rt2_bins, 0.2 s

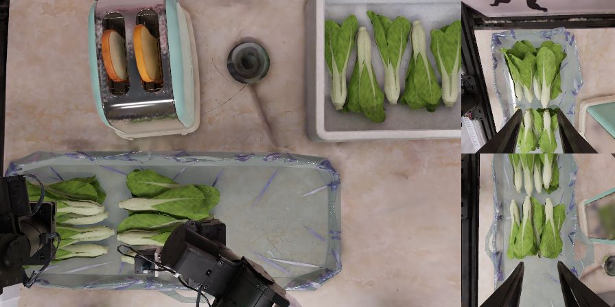R 242 106 172, 14 44 -89, 99 0 16, 52. L 267 372 175, 4 20 -98, 100 -2 4, 56. Camera 366 10 953, 4 3 -100, 0 -100 -3

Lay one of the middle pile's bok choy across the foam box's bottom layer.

0 129 128 128 127 128 128 114 128 128 128 129 128 129 105
